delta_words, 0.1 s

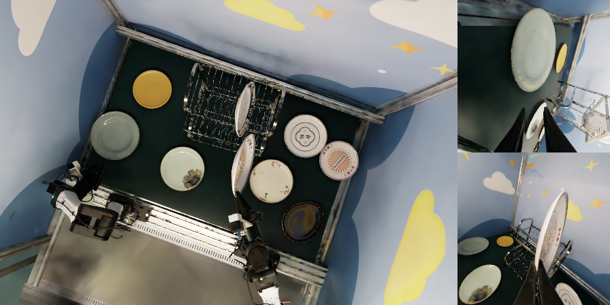R 25 981 -64, -33 1 94, 90 -30 32, 5. L -544 1360 34, 40 60 70, 28 -80 53, 28. Camera 1457, 0 100 7, 100 0 0

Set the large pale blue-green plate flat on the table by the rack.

R right 12 up 23 away 31 tipaway 1 tipleft 8 close 5 L left 25 down 21 near 5 tipaway 3 ccw 7 tipright 2 close 1
